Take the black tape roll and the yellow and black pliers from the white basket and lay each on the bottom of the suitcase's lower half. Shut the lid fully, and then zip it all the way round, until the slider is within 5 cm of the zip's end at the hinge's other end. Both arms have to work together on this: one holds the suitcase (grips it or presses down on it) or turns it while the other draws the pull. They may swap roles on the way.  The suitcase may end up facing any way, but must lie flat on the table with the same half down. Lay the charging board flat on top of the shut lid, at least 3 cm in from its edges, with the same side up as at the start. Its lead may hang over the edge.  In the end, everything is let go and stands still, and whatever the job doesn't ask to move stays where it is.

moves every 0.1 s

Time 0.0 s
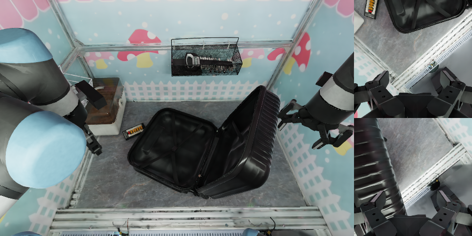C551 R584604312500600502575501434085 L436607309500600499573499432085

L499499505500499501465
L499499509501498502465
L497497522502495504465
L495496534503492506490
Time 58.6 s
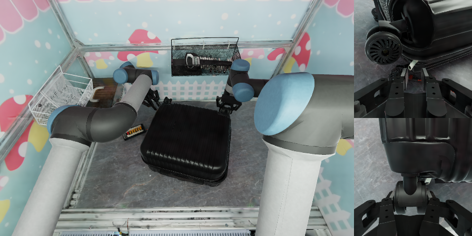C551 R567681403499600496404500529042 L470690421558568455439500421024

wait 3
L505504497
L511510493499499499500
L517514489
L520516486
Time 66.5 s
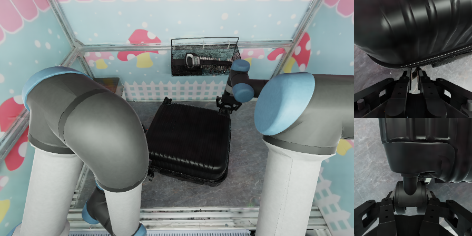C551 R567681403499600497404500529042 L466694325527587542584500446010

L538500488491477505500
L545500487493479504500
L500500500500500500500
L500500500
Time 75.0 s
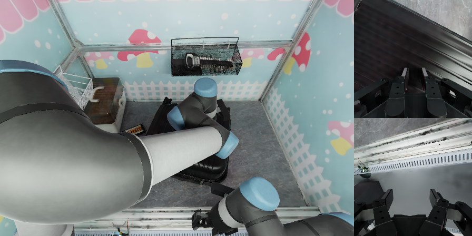C551 R521671262469594486593528477062 L534663355516599503519500402022

R505502582544512460500
R504499607548509466500
R503499617548506471500
R502506605540505478500
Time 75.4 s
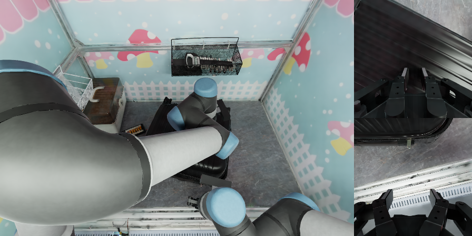C551 R523672284499597522597506476062 L534663355516599503519500402022

R503514589532504483500
R504525567523503488500
R506532549516502491500
R507533530508501495500
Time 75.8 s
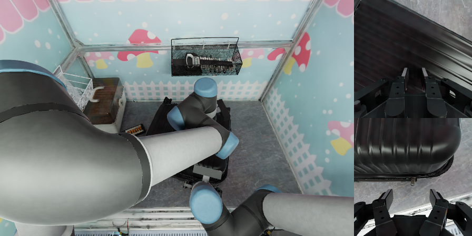C551 R523677302511590543597501474062 L534663355516599503519500402022

R507531517503500497500
R505520507
R503510502499499500500
R502504500
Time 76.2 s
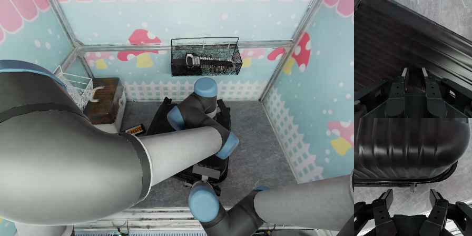C551 R524682304512589544597500475062 L534663355516599503519500402022

hold
hold
hold
hold
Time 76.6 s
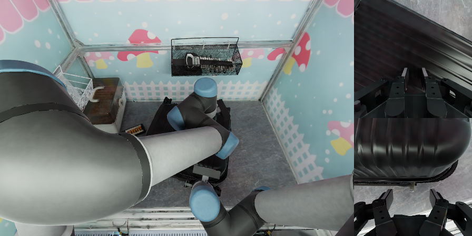C551 R524683304511589544597500475062 L534663355516599503519500402022

hold
hold
hold
hold
L500501500500500500478
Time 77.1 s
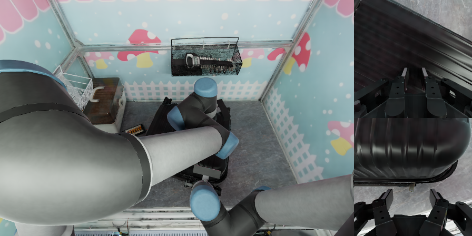C551 R525683304511589544597500475062 L534663355516599503519500402022

L500503500500500500478
L500503500500500500478
L500505500
L499507499500500500490
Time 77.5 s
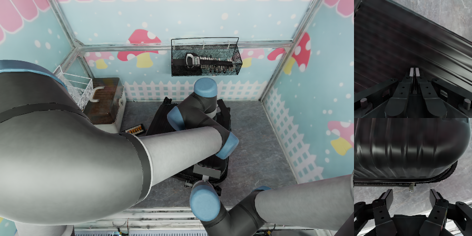C551 R525683304512589544597500475062 L535663355517599504519500402001

L499507499
L499506499
L499506499
L499505499
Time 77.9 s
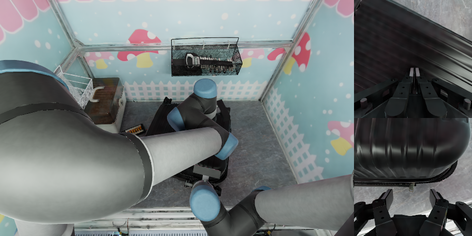C551 R525683304512589544597500475062 L535664355517599504519501402001

L499506498
L499506498
L499506498
L499506499
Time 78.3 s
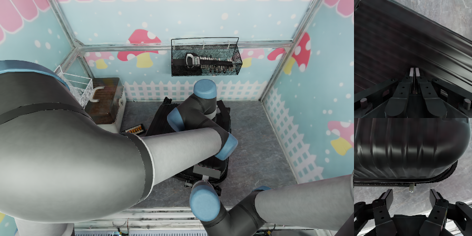C551 R525682304512589544597500475062 L535664355517598504519501402001

L499506499
L499506499
L499506499
L499506498
L499506498
R500501500500500500462 L499506498
R500503501500500500462 L498506498
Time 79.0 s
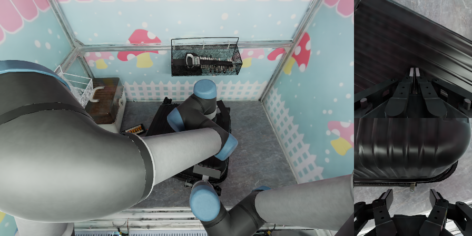C551 R525682304512589544597500475062 L535665355517598504519501402001

R500510503499500500462 L498506498
R501517506 L498506498
R502523508499501500473 L498506498
R503528510499501501488 L498506498
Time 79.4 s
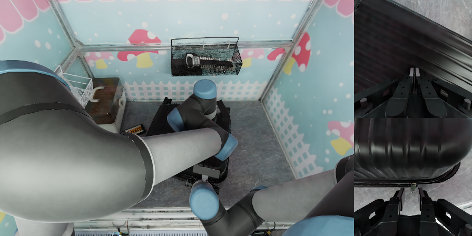C551 R525686306512589543597500475024 L535665355517598504519501402001

R503524509 L498506498
R503520507 L498507498
R502514505 L498507498
R502510504 L498507498
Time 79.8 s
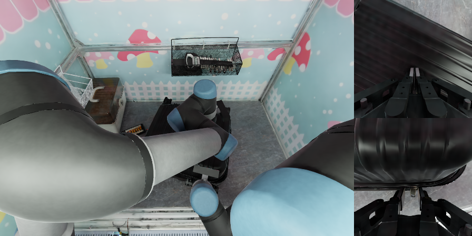C551 R525690307511590543597501474024 L535665355517598504519501402001

R501507502 L498507498
R501504501 L498507498
R501502501 L498507498
R501502500 L498507498
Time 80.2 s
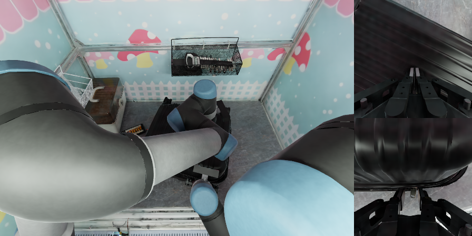C551 R525691308511590543597501474024 L535665355517598504519501402001

L498507498
L498507498
L498507498
L498507498
L498507498
L498507498
L498507498
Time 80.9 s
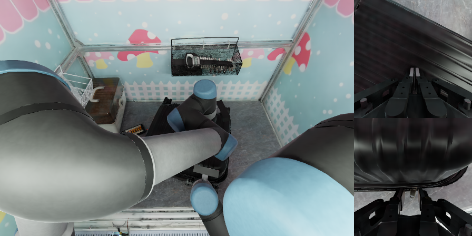C551 R525692308511590543597500474024 L535665355517598504519501402001

R500499500500500499486 L498507498
R500499500500500499486 L498506498
R500499500500500500486 L498506498
L498506498
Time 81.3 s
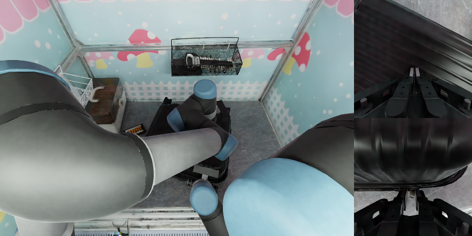C551 R526692308512590543597500474012 L535665355517598504519501402001

R499499500500500500495 L498506498
L498506498
L498506498
L498506498
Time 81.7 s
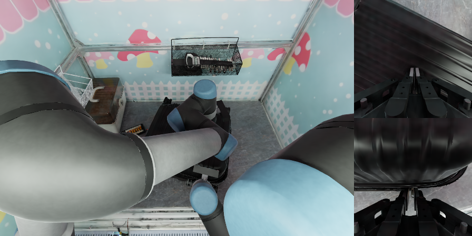C551 R526692308512590542597500474010 L535665355517598504519501402001

L498506498
L498506498
L498505498
L498505498
R505499500500498500500 L498505498
R510499498500497500500 L498505498
R517499497500495500500 L498505498
R523499495500493501500 L498505498
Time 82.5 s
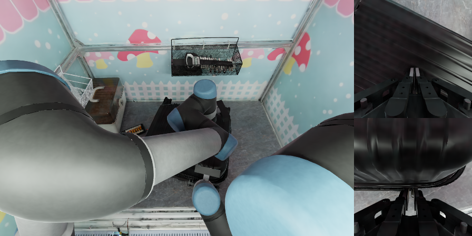C551 R527692307511590542597500476010 L535664355518598504519501402001

R530499494498490501500 L497505498
R534499493497487501500 L497505498
R537499492494484501500 L497505498
R537499492492481502500 L497505498
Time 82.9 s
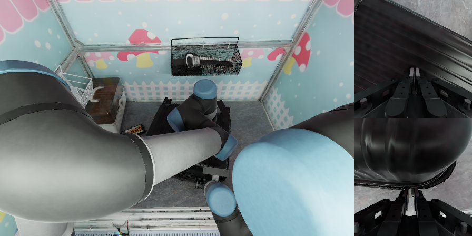C551 R535691306506591541599500486010 L535664355518598504519501402001

R534499493490479501500 L497505498
R531499495489477501500 L497505498
R527499497490475500500 L497506498
R525499499491474500500 L497506498
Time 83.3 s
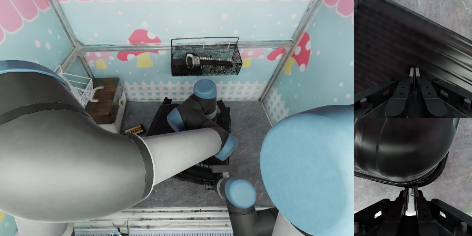C551 R543691305498594533600500505010 L535664355518598504519501402001

R523500501492472499500 L497506498
R521500502493471499500 L497506498
R520500504494470499500 L497506498
R519500504495470499500 L497506498
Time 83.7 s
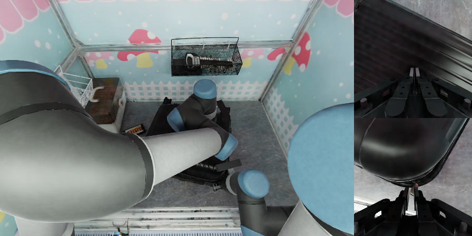C551 R548691306492596526596500528010 L535664355518598504519501402001

R519501506496469499500 L497507498
R518501507498469499500 L498507498
R518501509499469499500 L498507498
R518501510501469500500 L498507498
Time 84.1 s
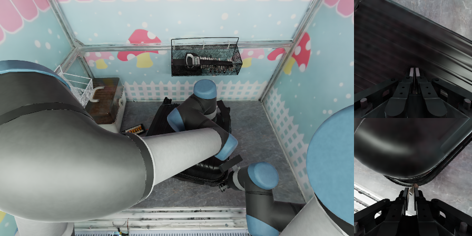C551 R552691307487597521585500552010 L535665355518598504519501402001

R518501512502470501500 L498507498
R518501514504470503500 L498507498
R518501516505471504500 L498507498
R518501518506471505500 L498507498
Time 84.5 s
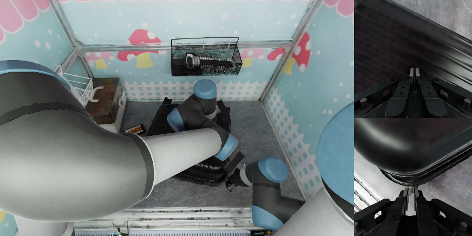C551 R556691310481596520572500570010 L535665355518598504519501402001

R518500521506473506500 L498507498
R517500525506473507500 L498507498
R515500529505476508500 L497507498
R513500532504477508500 L497507498
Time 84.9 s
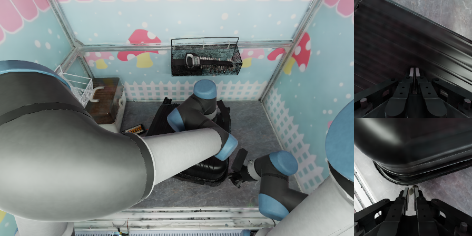C551 R561691316471594518552500585010 L535665355518598504519501402001

R512500537503480507500 L497506498
R511500541503481507500 L497506497
R511500547503483507500 L497506497
R512501552503484507500 L497506497
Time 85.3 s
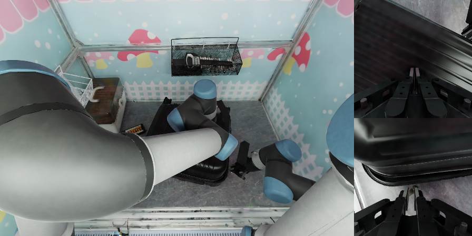C551 R564691325464592515538500593010 L535665355518598504519501402001

R514501558503486508500 L497506497
R515501562503488508500 L497506497
R516501565502490508500 L497506497
R516501566502492508500 L497506497
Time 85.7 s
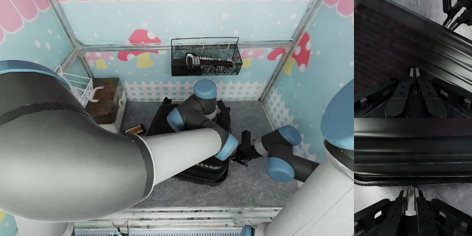C551 R567691339457589512527500596010 L535665355518598504519501402001

R516501566502493507500 L497506497
R516501566501493506500 L497505497
R516501565501493505500 L497505497
R516501565501492504500 L497505497
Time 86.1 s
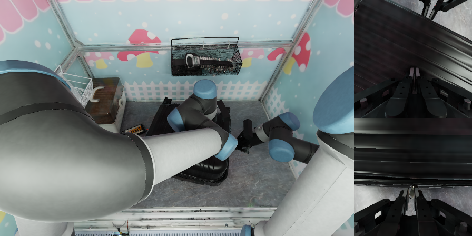C551 R571691355452587510522500598010 L535664355518598504519501402001

R516502563501491504500 L497506497
R515502561501489503500 L497506497
R514502556501488503500 L497506497
R513502552500487503500 L497506497
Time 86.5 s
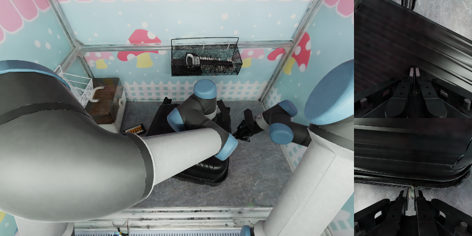C551 R575691369449586507513500599010 L535664355518598504519501402001

R511502545500487502500 L497506497
R510502540500486502500 L497506497
R508502535500486501500 L497506497
R507502532500486501500 L497506497
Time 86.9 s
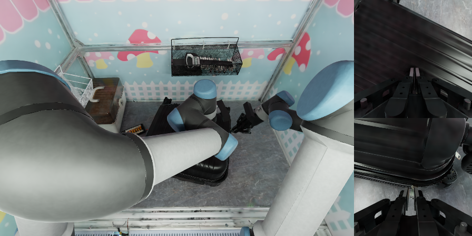C551 R577692379447585501502501600010 L535664355518598504519501402001

R504502531500486502500 L497506497
R502502531500486504500 L497506497
R497502532500485507500 L497506497
R494502532499485509500 L497506497
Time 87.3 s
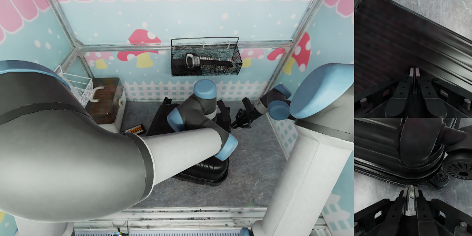C551 R578692387445583494490501600010 L535664355518598504519501402001

R491503531499485512500 L497506497
R488503529498486513500 L497506497
R488503523498489512500 L497506497
R488503518498491510500 L497506497
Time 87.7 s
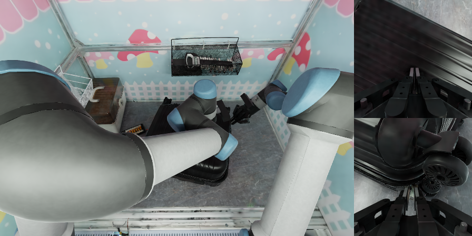C551 R576692393439578486479501598010 L535664355518598504519501402001

R492503510499495506500 L497506497
R496503504500498503500 L497506497
R498503501 L497506497
R499503500 L497506497
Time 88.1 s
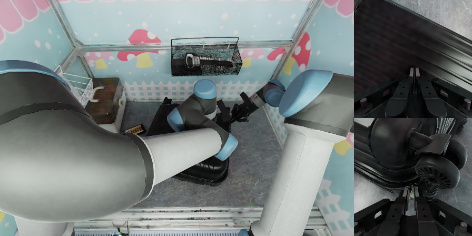C551 R574692395436575484476500597010 L535664355518598504519501402001

R499503500 L497507497
R499502499 L497507497
R499502499 L497507497
R499502499 L497508497
R499502499 L498508497
R500502499 L498508497
R501502499500500499508 L497499498499500501540
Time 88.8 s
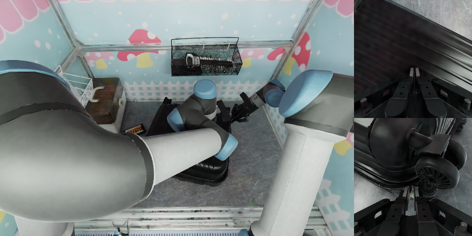C551 R574692395436575484476500597010 L535665355518598504519501402001

R503502500500500499508 L497490498499500501540
R510501502501500495508 L493482500498500502540
R517500503501500492508 L490475502498499502540
R522497503503500488500 L474468509497498502540
